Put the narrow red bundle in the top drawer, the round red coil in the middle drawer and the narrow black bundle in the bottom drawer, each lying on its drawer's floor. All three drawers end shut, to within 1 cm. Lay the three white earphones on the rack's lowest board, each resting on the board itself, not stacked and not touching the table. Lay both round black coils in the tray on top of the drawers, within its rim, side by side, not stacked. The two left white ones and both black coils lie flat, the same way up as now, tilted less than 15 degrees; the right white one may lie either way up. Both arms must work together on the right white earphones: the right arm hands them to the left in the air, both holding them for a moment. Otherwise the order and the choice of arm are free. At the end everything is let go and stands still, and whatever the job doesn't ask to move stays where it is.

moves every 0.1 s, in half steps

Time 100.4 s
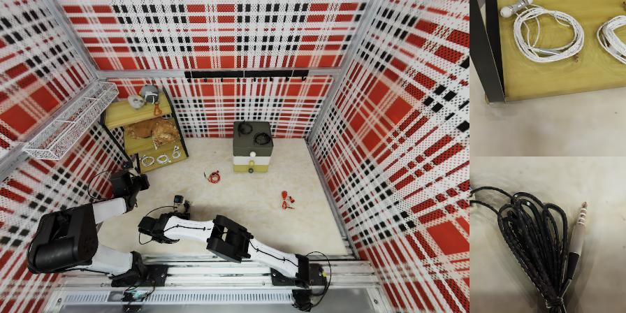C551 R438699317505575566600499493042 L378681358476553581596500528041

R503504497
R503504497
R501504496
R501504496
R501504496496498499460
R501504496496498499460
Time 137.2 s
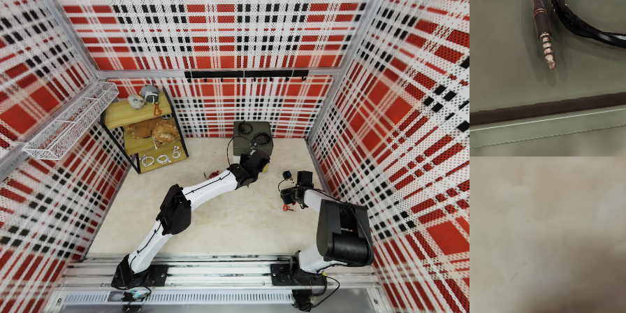C551 R564700342487588545597501526034 L521661376513545588599502485056

R500482520510500500490 L502486502
R500482520510500500490 L502488502
R500482520510500500490 L500490502
R500486518510498500490 L500492502
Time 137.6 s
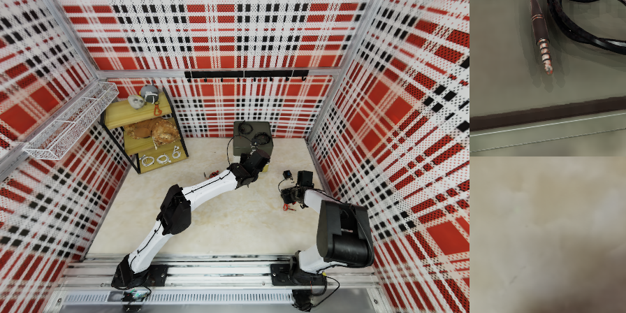C551 R564699343487587547597501525034 L521660376513546588599502484056

R500488516508498500490 L500492502
R499492512 L500492502
R499494506 L500492502
L500492502
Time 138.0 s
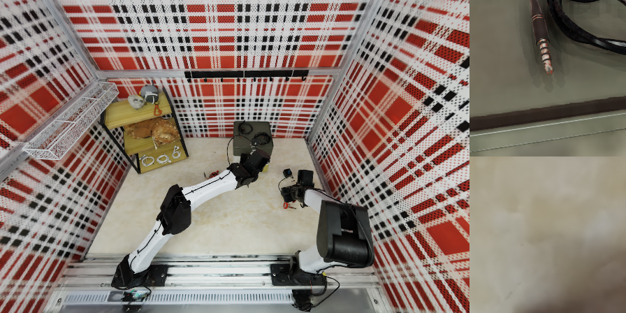C551 R565697345487586550597500526034 L521660376513546588599502484056

L500492502
L500492502
L500492502
L500494502
L500494502
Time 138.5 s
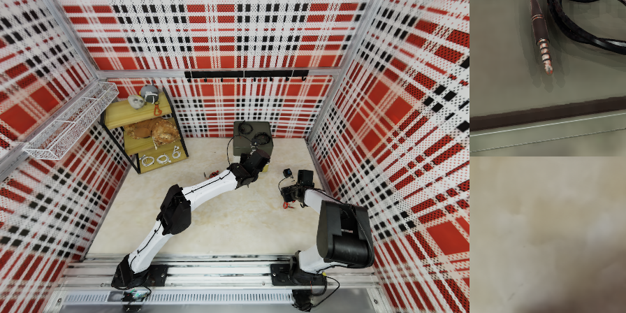C551 R564697345487586550597500526034 L521660376513546588599502484056

L500494502502498498460
L500494502502498498460
L500498500500500500464
L498498498500500500472
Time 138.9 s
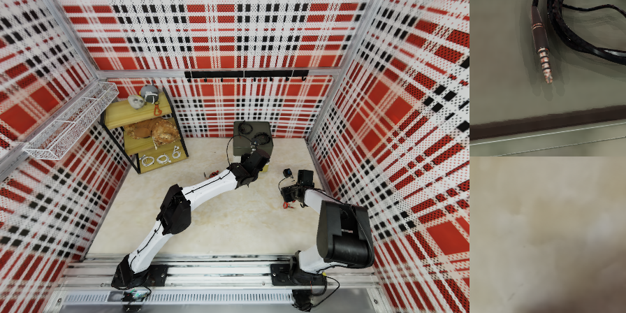C551 R564697345487586550597500526034 L521659377513545588599501484029

L498498498500500500472
L498500498500500500472
hold
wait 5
R500482498 L499500485
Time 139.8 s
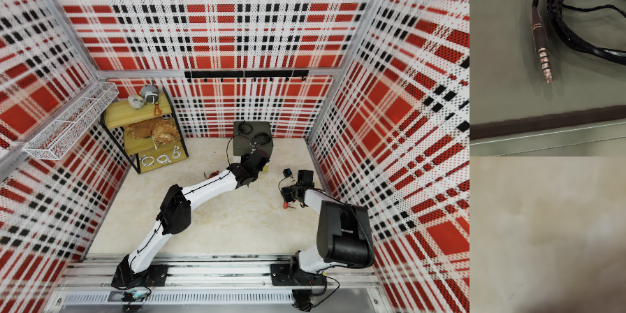C551 R564697345487586550596500526034 L521659377514544589599501484029

R500462500 L499500475
R499434506502496500490 L499500461
R498414516506492501490 L498500452
R495418513505488503490 L498500454
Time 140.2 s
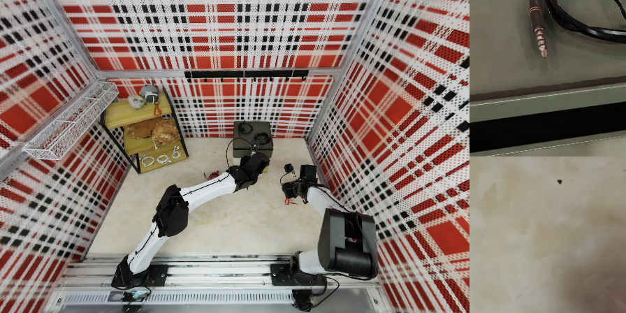C551 R564686347486584553596498529034 L521659373514544589599501483029

R492422510505484505490 L495500450
R490428508503480507490 L496500444
R492422510505476507490 L496500438
R494442507503482505490 L496500452
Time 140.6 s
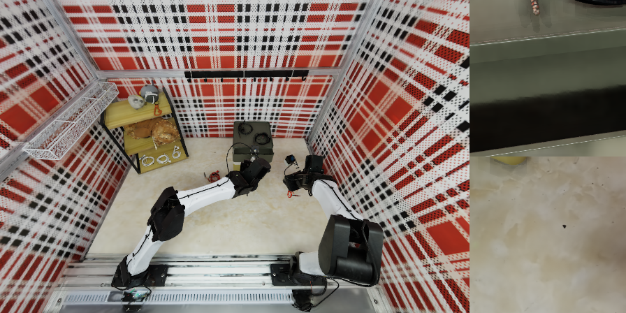C551 R563673350479581555593499537034 L521659366514543589599501483029

R490442508505480507490 L496498452
R488438508505478507490 L496500446
R490420516508476508490 L496500436
R493440513506482508490 L495500448
